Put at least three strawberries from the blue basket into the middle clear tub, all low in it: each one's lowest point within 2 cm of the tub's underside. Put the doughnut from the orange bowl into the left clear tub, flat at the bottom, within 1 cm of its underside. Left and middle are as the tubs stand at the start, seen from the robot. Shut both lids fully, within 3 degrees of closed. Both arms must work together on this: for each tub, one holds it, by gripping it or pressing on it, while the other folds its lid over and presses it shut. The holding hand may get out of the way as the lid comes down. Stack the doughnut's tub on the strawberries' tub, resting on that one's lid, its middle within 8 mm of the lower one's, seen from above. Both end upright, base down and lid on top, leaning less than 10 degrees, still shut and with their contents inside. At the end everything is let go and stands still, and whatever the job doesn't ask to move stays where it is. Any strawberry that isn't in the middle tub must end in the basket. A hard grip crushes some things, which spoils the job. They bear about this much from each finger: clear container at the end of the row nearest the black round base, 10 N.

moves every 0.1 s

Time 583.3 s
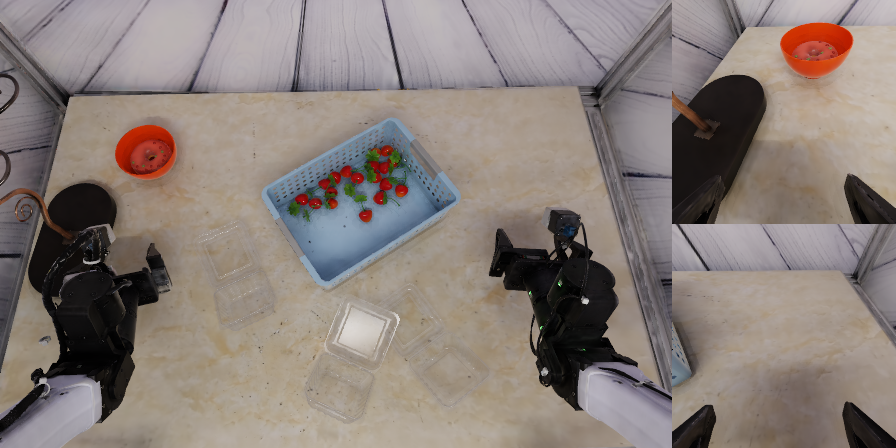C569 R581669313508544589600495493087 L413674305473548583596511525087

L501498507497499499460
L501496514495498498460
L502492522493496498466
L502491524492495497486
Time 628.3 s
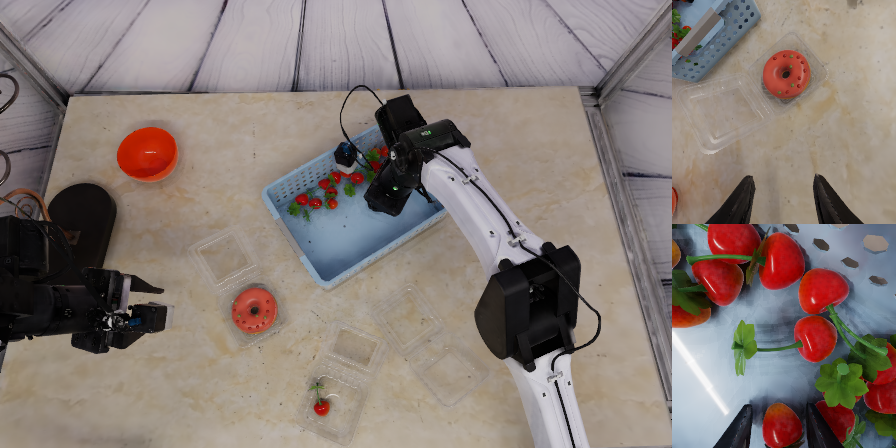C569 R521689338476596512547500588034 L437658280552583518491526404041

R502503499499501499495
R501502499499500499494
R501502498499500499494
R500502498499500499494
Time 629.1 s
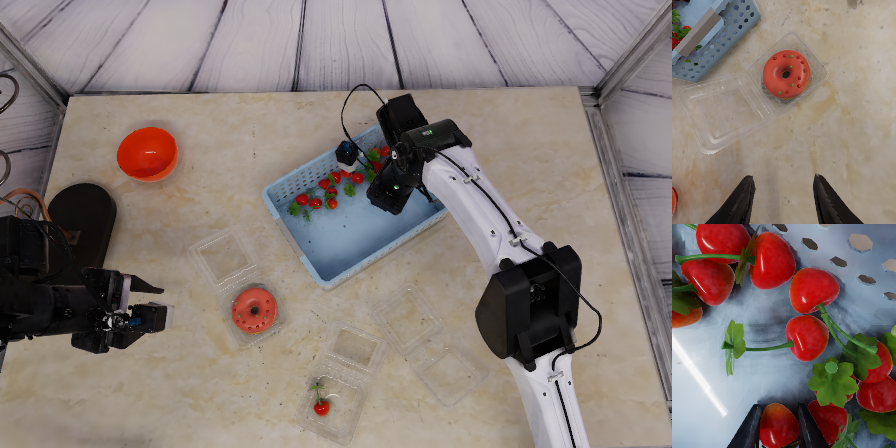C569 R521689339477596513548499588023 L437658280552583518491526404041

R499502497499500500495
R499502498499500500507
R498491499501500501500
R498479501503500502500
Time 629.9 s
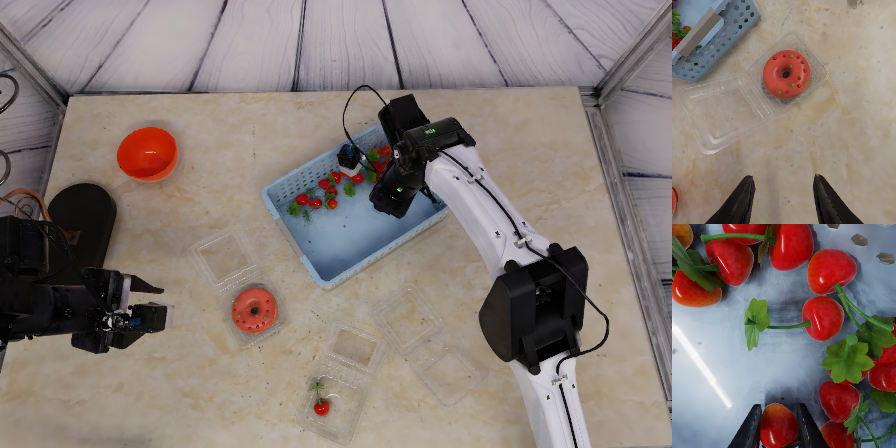C569 R522686334478597509546502589022 L437658280552583518491526404041

R490416485509491502500
R488428492510492503500
R485424481509489502500
R483419470509487501500
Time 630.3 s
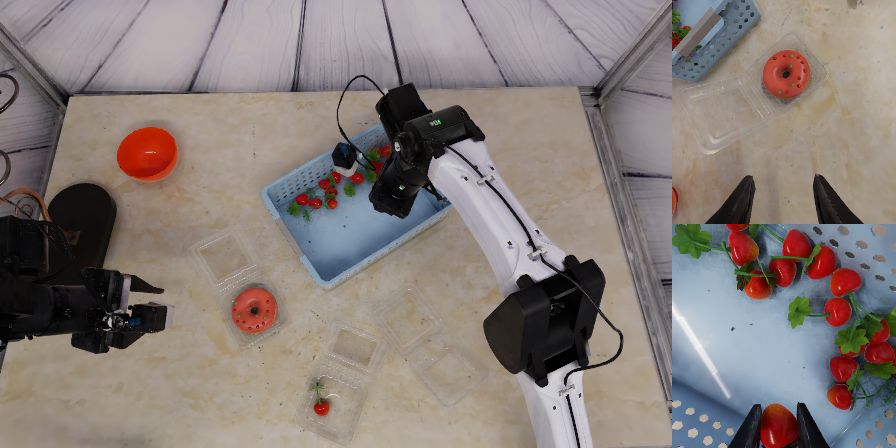C569 R521675329479598507540502592022 L437658280552583518491526404041

R486428475509490501500
R483425468509488501500
R482428460508488501500
R483436455507488500500
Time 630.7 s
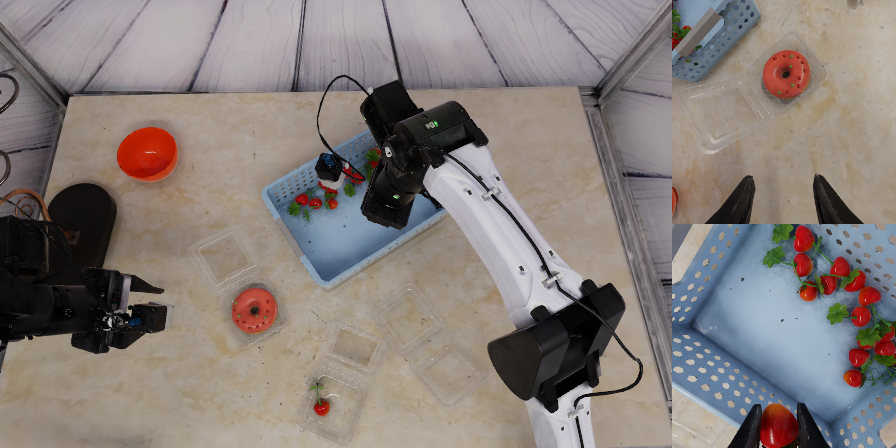C569 R516662318480598505530501596022 L437658280552583518491526404041

R482441454506488501500
R484447457507489501500
R490456473507492502500
R491462472506493502500
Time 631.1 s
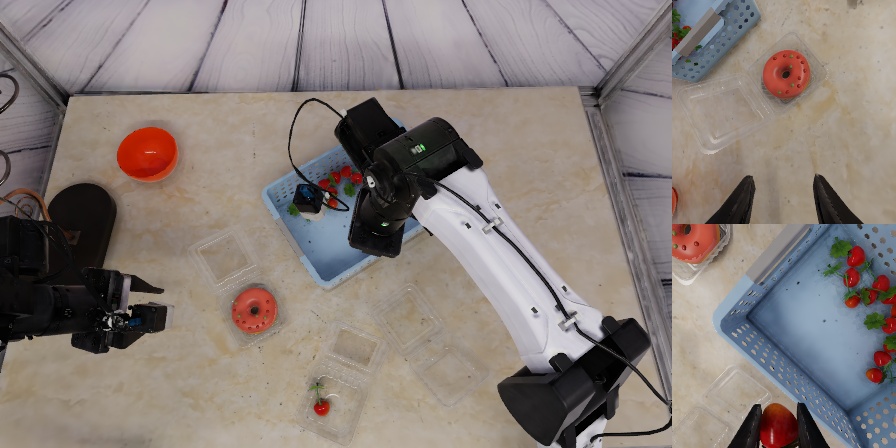C569 R511654304483598502519501598022 L437658280552583518491526404041

R489462469507492502500
R487461461506491502500
R487460469507492503500
R487460469508493504500
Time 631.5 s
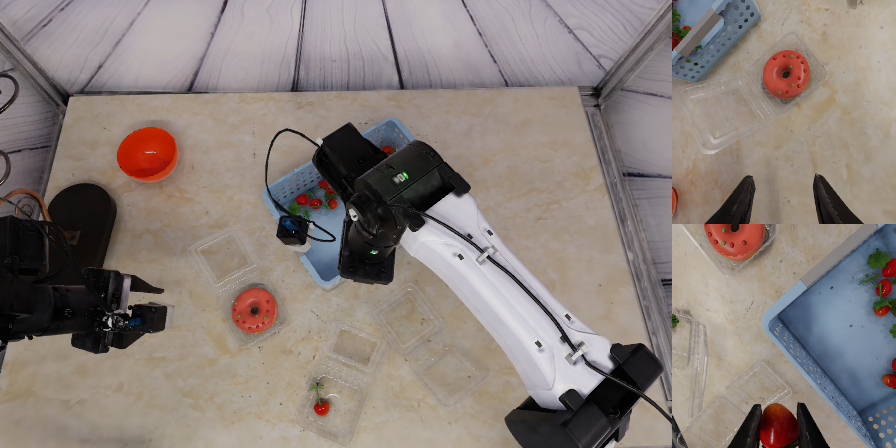C569 R508652294485599500512502599022 L437658280552583518491526404041

R489465467507493503500
R489468461506493503500
R489467471507494504500
R489470469507494505500
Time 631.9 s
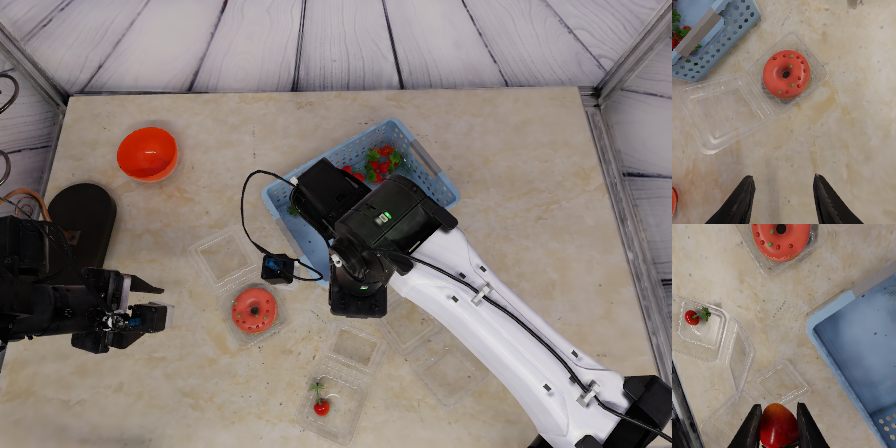C569 R505650283488599498503503600022 L437658280552583518491526404041

R490472468506494504500
R489475461506494504500
R488473472507495506500
R490477470506495506500
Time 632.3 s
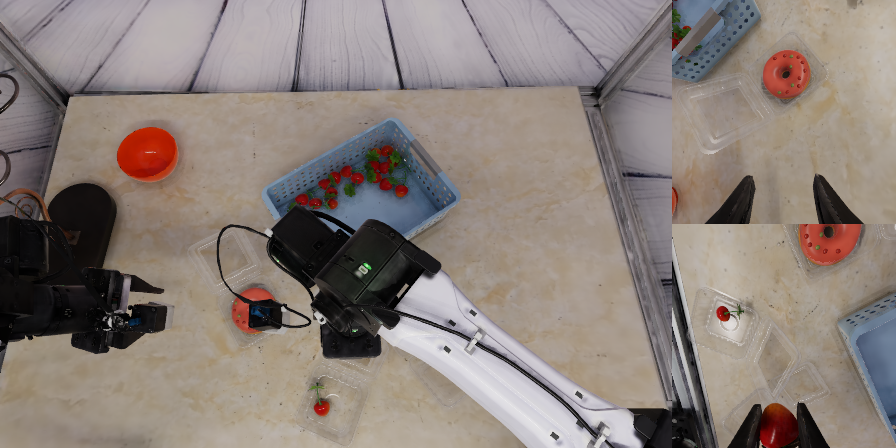C569 R503649270492600496494504600022 L437658280552583518491526404041

R491480471507495506500
R491485465506494506500
R489482473507495507500
R492486476507494508500
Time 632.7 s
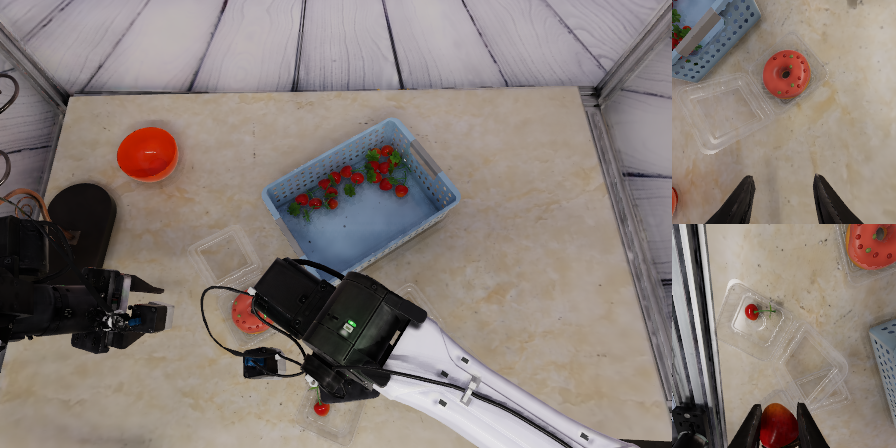C569 R503652259496600494488505599022 L437658280552583518491526404041

R495491481506495508500
R498494480506495508500
R494492483506495509500
R490486491507497510500
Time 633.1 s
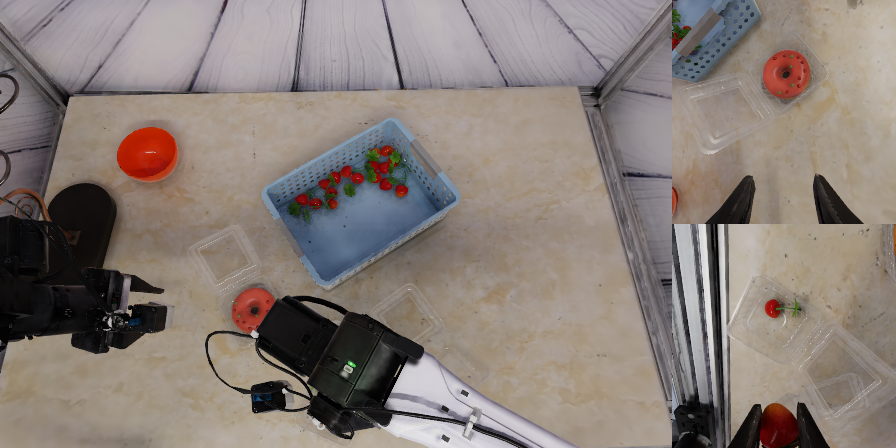C569 R505657251499600493482507598022 L437658280552583518491526404041

R491485497507498510500
R494486501506498510500
R496488500506497509500
R495486500505497509500
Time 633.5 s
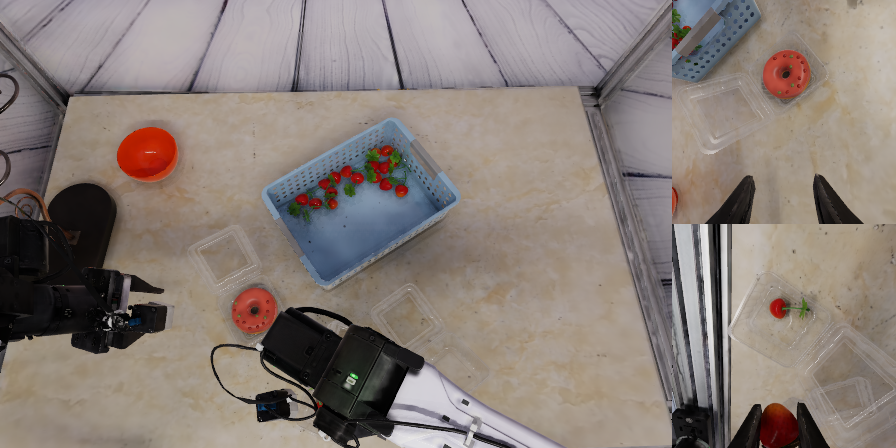C569 R506660249499600493481506598022 L437658280552583518491526404041

R494485501506497510500
R494484500506496510500
R494485500506496510500
R493484500505496509500
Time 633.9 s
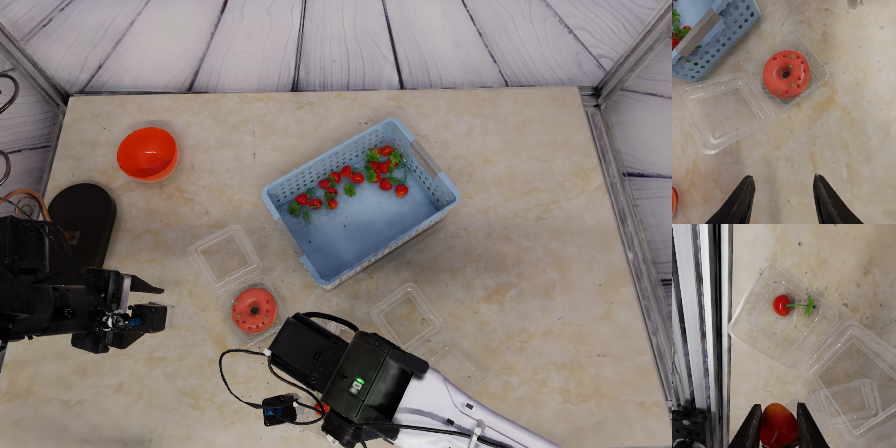C569 R508662248499600493480506598022 L437658280552583518491526404041

R491483501505496509500
R490481502505497509500
R490480502505497509500
R491480502505498509500
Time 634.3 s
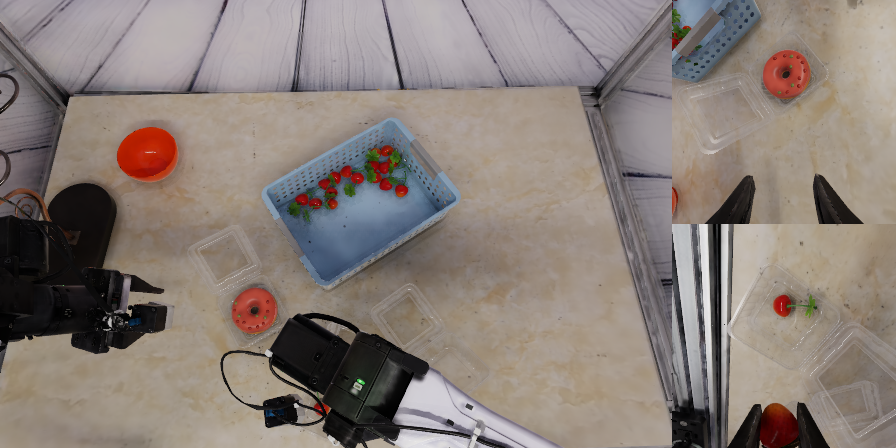C569 R508663248499600493479506598022 L437658280552583518491526404041

R491480502505498509500
R491480502505498509500
R492481502505498508500
R494487502503498506500
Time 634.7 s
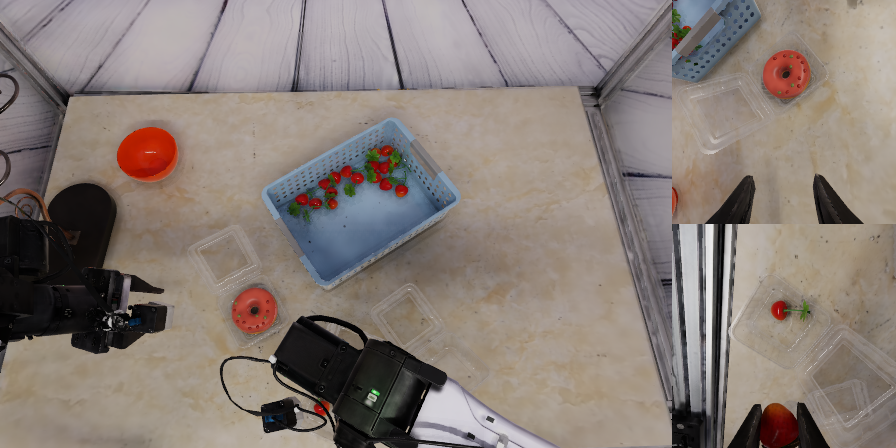C569 R507659248493600497478502597022 L437658280552583518491526404041

R495494502502499503500
R496498502
R497498502
R498498501
